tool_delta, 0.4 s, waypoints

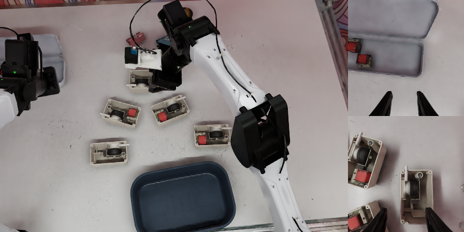R -36 802 431, -49 87 -1, -1 1 100, 53. L -319 792 417, -12 83 54, 98 0 21, 33. Camera 878, 2 93 38, 100 -2 0

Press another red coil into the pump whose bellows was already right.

R499503500499500502501 L540404554499502500501
